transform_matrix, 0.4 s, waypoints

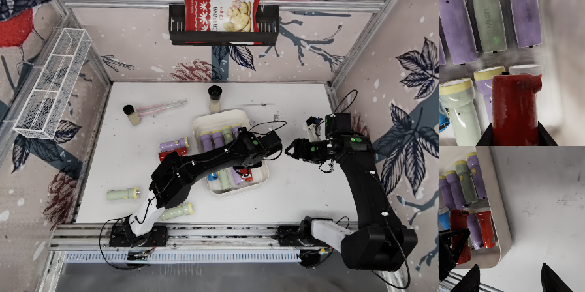R 259 -250 185, 33 40 -86, 0 -91 -42, 60. L 263 -77 100, 30 2 -95, 12 -99 1, 37. Camera -90 32 911, 46 -2 -89, 0 -100 2
right matrix: 0.944 0.000 0.330 0.259 -0.139 -0.907 0.397 -0.250 0.300 -0.420 -0.856 0.185; gripper: 0.060
left matrix: 0.946 0.120 0.302 0.263 0.118 -0.993 0.025 -0.077 0.303 0.012 -0.953 0.100; gripper: 0.037

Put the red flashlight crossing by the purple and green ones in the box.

right matrix: 0.944 -0.003 0.330 0.259 -0.141 -0.907 0.396 -0.249 0.298 -0.421 -0.857 0.184
left matrix: 0.909 0.252 0.333 0.265 0.235 -0.968 0.091 -0.078 0.345 -0.004 -0.939 0.067; gripper: 0.015
